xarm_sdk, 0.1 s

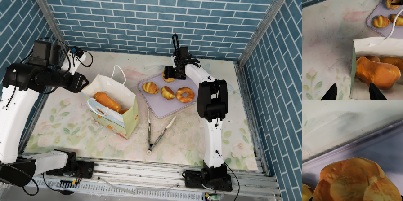R 545 -123 62, 43 31 -85, 22 -95 -23, 77. L 269 243 315, 57 -23 -79, -37 -93 0, 44. Camera -154 -47 884, 53 2 -85, 8 -100 2
right.set_servo_cartesian([544.6, -123.2, 61.7, -164.7, -28.6, 5.7])
right.set_gripper_position(697)
left.set_servo_cartesian([269.1, 242.7, 315.1, 179.7, -37.9, -21.3])
left.set_gripper_position(398)

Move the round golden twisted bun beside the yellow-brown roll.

right.set_servo_cartesian([551.0, -126.9, 49.0, -164.8, -29.0, 5.0])
right.set_gripper_position(633)
left.set_servo_cartesian([268.9, 242.5, 315.3, 179.8, -37.8, -21.4])
left.set_gripper_position(407)
